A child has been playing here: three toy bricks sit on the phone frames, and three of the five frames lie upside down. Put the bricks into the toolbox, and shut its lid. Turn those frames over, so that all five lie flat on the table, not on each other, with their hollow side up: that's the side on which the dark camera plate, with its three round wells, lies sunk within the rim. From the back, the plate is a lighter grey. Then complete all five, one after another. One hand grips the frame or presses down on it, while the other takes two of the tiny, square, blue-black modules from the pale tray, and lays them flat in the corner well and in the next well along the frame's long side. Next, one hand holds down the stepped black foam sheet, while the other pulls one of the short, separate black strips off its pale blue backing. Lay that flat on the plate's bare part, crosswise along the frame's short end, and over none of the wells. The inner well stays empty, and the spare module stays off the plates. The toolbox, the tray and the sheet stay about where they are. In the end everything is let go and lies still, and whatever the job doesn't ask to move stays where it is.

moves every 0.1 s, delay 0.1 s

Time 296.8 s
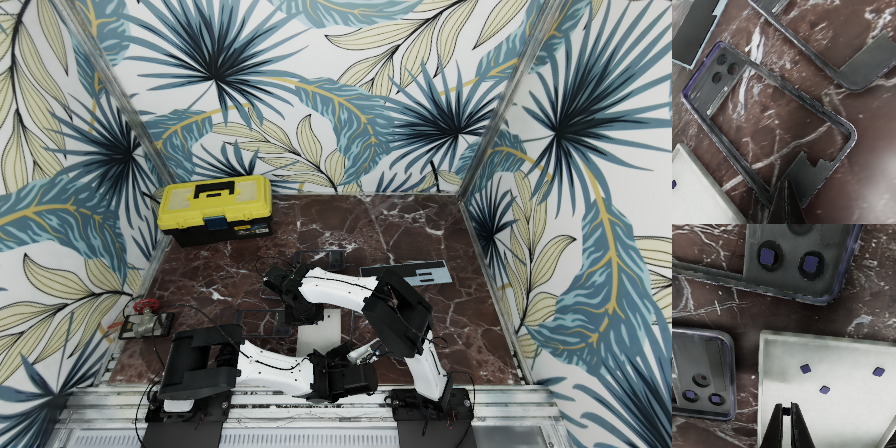C551 R476713333494600503599506509006 L512719313539571559550537422000

R551475520506506505500 L498503499
R569487525504508502500 L498503499
R571489528505508501500 L498503499
R568489528506506502500 L498503499
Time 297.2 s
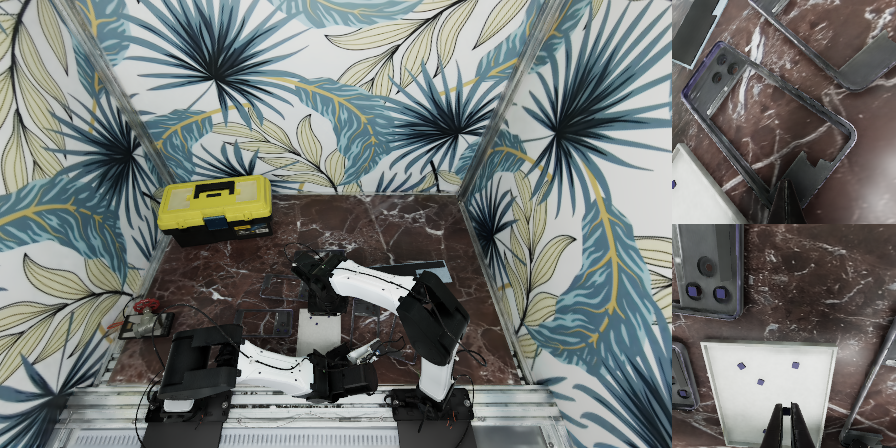C551 R495708338493600505600507499006 L512719313539571559550537422000

R567489528506504502500 L498503499
R563492526505503502500 L498503498
R558495524505502502500 L498503498
R537506514500499500500 L499502499
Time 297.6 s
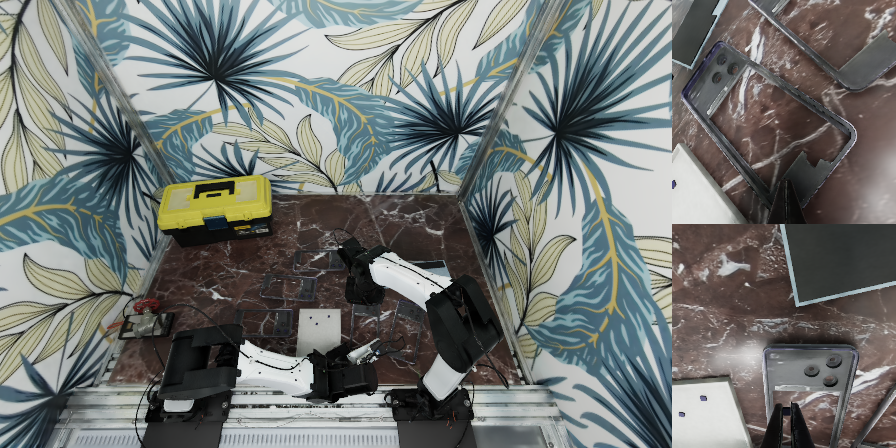C551 R520709345496600506599505486006 L512719313539571559550537422000

R518515505496496499500 L499502500
R502514501495495499500 L499502500
R497513499496495499500
R495503501499497501500
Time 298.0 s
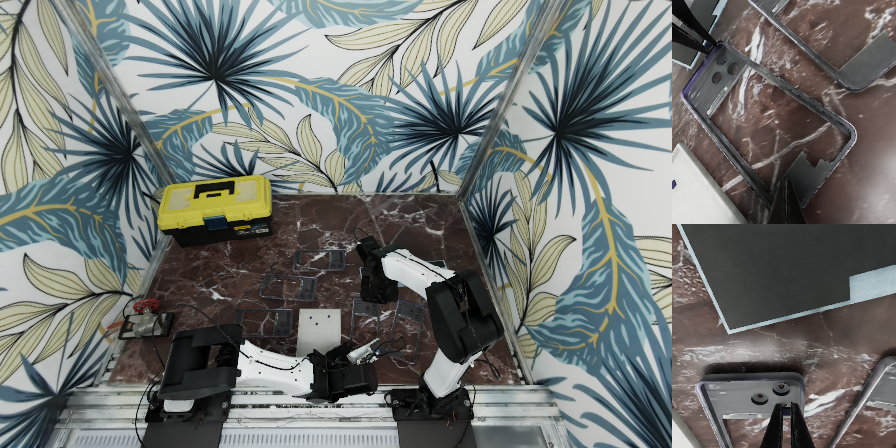C551 R529715346500600500599500486006 L512719313539571559550537422000

R494496503502498502500
R494494504502498503500
R494494504502498503500
R495494504502499503500
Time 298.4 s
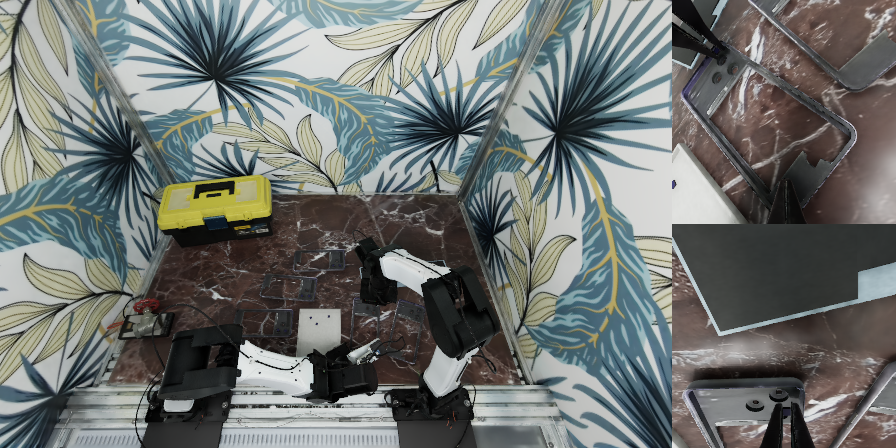C551 R529716346501600498599499487006 L512719313539571559550537422000

R494494503502499503500
R494494503502499503500
R494495504502499502500 L499502499
R496495504502499502500
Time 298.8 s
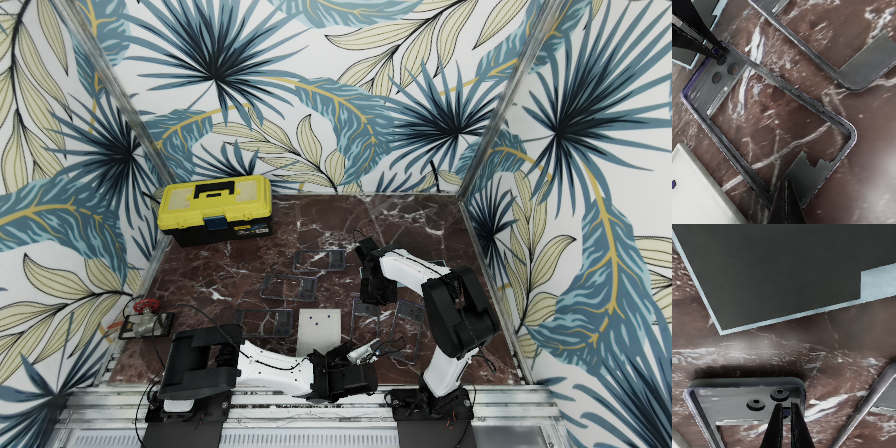C551 R529716346500600498599499487006 L512719313539571559550537422000

R496495504
R498496502 L499502500
R498497501
R499497500
